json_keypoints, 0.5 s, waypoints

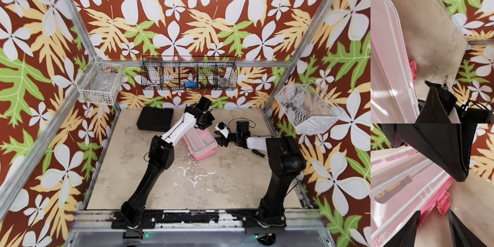R 434 -122 86, 41 79 -46, 89 -45 2, 50. L 481 -94 146, 31 -52 -79, 28 -74 60, 1. Camera -108 67 878, 63 -1 -78, -1 -100 0
{"right": {"points": [385.1, -217.5, 140.4, 402.5, -106.9, 84.8, 465.1, -138.1, 86.2]}, "left": {"points": [443.3, -30.8, 240.6, 483.9, -101.6, 152.0, 477.8, -85.7, 139.1]}}

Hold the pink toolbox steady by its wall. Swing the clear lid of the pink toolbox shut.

{"right": {"points": [381.4, -224.2, 124.5, 399.3, -118.9, 59.5, 460.4, -153.1, 58.7]}, "left": {"points": [437.6, -14.2, 257.9, 482.1, -83.1, 169.7, 475.6, -67.0, 156.5]}}
